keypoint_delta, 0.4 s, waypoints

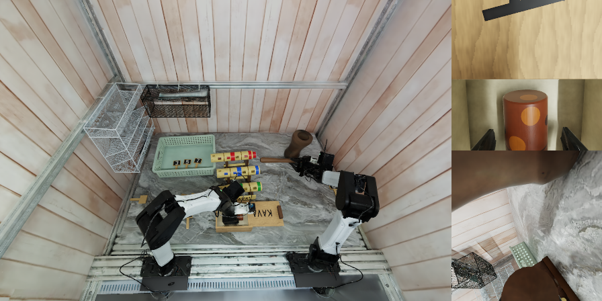R 355 809 590, -57 42 70, -1 85 -52, 22. L 41 871 311, 32 95 0, 3 -1 -100, 58. Camera 904, 0 77 63, 100 0 0

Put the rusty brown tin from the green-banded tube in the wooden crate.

R500500500500510494500490506 L498404509503502512503497503
